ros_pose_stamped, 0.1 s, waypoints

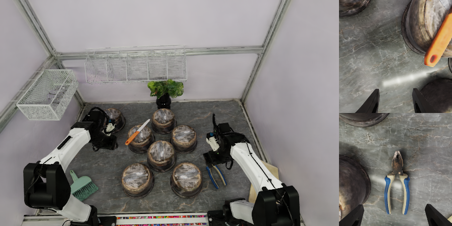R 228 -267 106, 18 9 -98, 28 -96 -4, 87. L 336 248 115, 23 -15 -96, -24 -97 10, 47. Camera -135 -46 893, 66 -1 -76, -5 -100 -2
right_pose: {position: {x: 0.2284, y: -0.2672, z: 0.1058}, orientation: {x: -0.985, y: -0.139, z: -0.094, w: 0.034}}
right_gripper: {position: 0.0874}
left_pose: {position: {x: 0.3356, y: 0.2476, z: 0.1152}, orientation: {x: 0.983, y: -0.115, z: 0.125, w: 0.063}}
left_gripper: {position: 0.0472}

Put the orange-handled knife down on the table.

right_pose: {position: {x: 0.2264, y: -0.2671, z: 0.1278}, orientation: {x: -0.985, y: -0.136, z: -0.103, w: 0.026}}
left_pose: {position: {x: 0.3785, y: 0.2006, z: 0.1402}, orientation: {x: 0.947, y: -0.219, z: 0.220, w: 0.081}}
left_gripper: {position: 0.0476}
